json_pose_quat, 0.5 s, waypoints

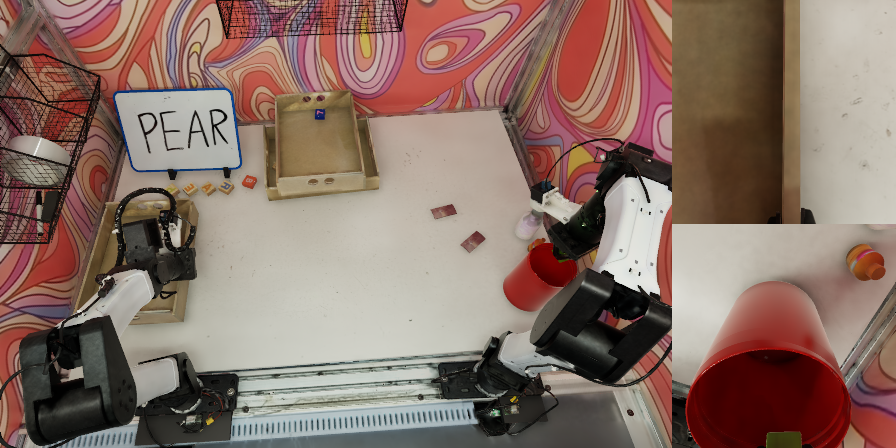R 193 -437 177, 2 -2 -100, 42 -91 3, 13. L 285 339 39, 55 1 -84, 1 -100 -1, 7. Camera -136 -4 870, 51 -1 -86, -5 -100 -2
{"right": {"position": [0.193, -0.437, 0.177], "rotation": [0.013, 0.976, 0.216, 0.008], "gripper": 0.013}, "left": {"position": [0.285, 0.339, 0.039], "rotation": [0.005, -0.959, -0.006, -0.285], "gripper": 0.007}}

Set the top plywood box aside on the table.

{"right": {"position": [0.194, -0.437, 0.178], "rotation": [0.013, 0.976, 0.216, 0.010], "gripper": 0.000}, "left": {"position": [0.282, 0.341, 0.040], "rotation": [0.003, -0.957, -0.013, -0.291], "gripper": 0.021}}
